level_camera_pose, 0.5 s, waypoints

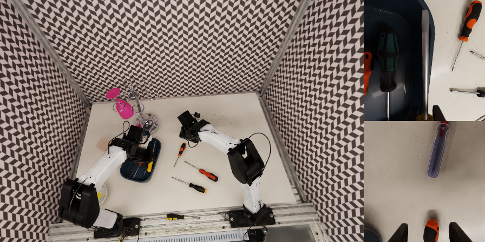R 6 913 507, -19 90 40, 92 31 -25, 42. L -174 887 366, 36 92 16, 93 -35 -13, 14. Camera 993, -2 84 55, 100 3 0
R501728377481590540592531475042 L456722342536592516593465487014

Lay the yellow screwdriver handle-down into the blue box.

R501731384512589545590509458042 L444725336514598515597489477000
